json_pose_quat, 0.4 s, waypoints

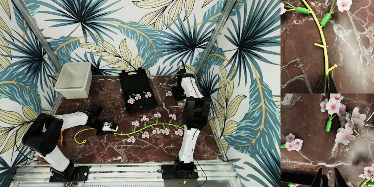R 443 -345 87, 11 0 -99, -96 -26 -11, 20. L 230 96 14, -13 -62 -78, -97 22 -2, 4. Camera -99 -74 880, 60 -2 -80, -2 -100 1
{"right": {"position": [0.443, -0.345, 0.087], "rotation": [0.036, -0.791, 0.609, -0.044], "gripper": 0.020}, "left": {"position": [0.230, 0.096, 0.014], "rotation": [0.257, 0.585, -0.739, 0.214], "gripper": 0.004}}

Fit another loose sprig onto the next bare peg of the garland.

{"right": {"position": [0.453, -0.372, 0.065], "rotation": [-0.005, -0.737, 0.676, -0.016]}, "left": {"position": [0.220, 0.099, 0.002], "rotation": [0.271, 0.585, -0.740, 0.192], "gripper": 0.000}}
